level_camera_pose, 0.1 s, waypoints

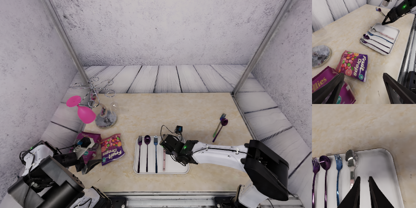R 95 733 335, -5 80 59, 98 15 -11, 19. L -293 649 257, 67 57 47, 57 0 -82, 83. Camera 800, 0 75 66, 100 1 0
R524683334495580559598515489019 L427662314567557547557500418083

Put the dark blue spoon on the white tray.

R538681339500583555597514479018 L427662314567558546557500418084
